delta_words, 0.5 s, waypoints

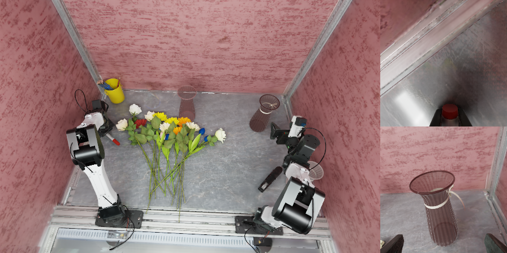R 426 778 511, -10 17 98, 99 12 8, 92. L -472 973 589, -29 93 23, 63 1 78, 18. Camera 988, 0 84 54, 100 -1 0

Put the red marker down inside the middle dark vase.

R left 6 down 39 near 90 tipnear 14 cw 33 tipleft 14 open 1 L right 4 up 31 near 8 tipaway 0 close 5
